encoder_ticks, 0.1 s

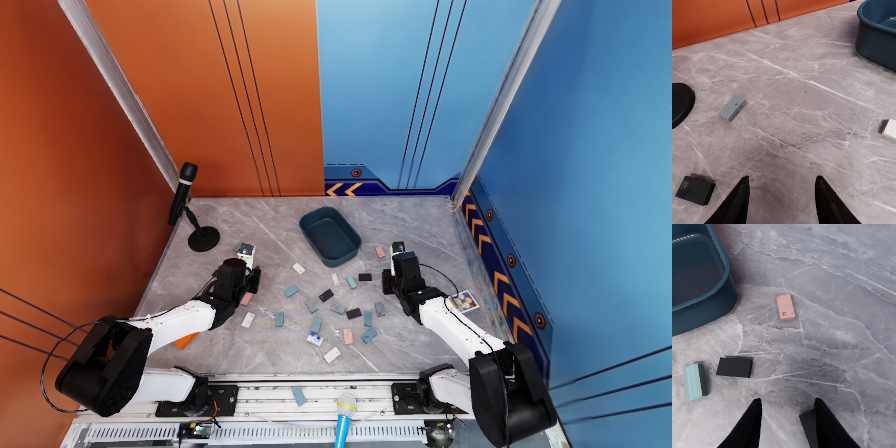R joints 16 69 32 -8 8 8, 323 -238 96, 72 6 -69, 8 -100 0, 39. L joints -21 79 28 16 -18 1, 354 217 87, 84 -1 -54, -13 -97 -19, 48. Camera -126 -61 874, 64 0 -76, -1 -100 -1
2229,2835,2414,1960,2138,2138,39,1803,2951,2366,2235,1848,2055,48

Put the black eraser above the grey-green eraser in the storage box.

2342,2865,2512,1639,2139,2249,38,1687,2983,2518,1950,1887,2045,39
